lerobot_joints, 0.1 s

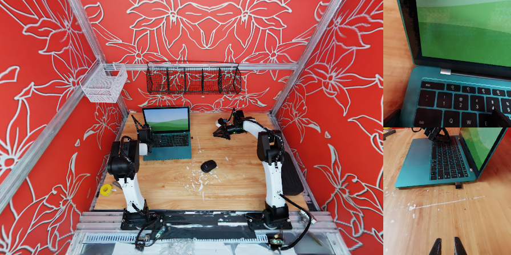R joints 9 138 108 -42 -62 -68, 475 -84 78, 1 89 -45, 100 -3 -3, 12. L joints 5 113 54 18 2 -8, 480 332 20, 75 2 -66, 13 -98 12, 96. Camera -137 67 870, 65 0 -76, 0 -100 0
{"right_j1.pos": 9.0, "right_j2.pos": 137.7, "right_j3.pos": 108.5, "right_j4.pos": -41.8, "right_j5.pos": -61.5, "right_j6.pos": -67.5, "right_grip.pos": 12, "left_j1.pos": 4.8, "left_j2.pos": 113.0, "left_j3.pos": 53.9, "left_j4.pos": 17.6, "left_j5.pos": 2.0, "left_j6.pos": -7.6, "left_grip.pos": 100}

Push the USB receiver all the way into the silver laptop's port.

{"right_j1.pos": 12.9, "right_j2.pos": 145.3, "right_j3.pos": 117.1, "right_j4.pos": -37.0, "right_j5.pos": -62.1, "right_j6.pos": -61.8, "right_grip.pos": 2, "left_j1.pos": 2.6, "left_j2.pos": 112.9, "left_j3.pos": 54.6, "left_j4.pos": 17.1, "left_j5.pos": 5.5, "left_j6.pos": -8.5, "left_grip.pos": 100}
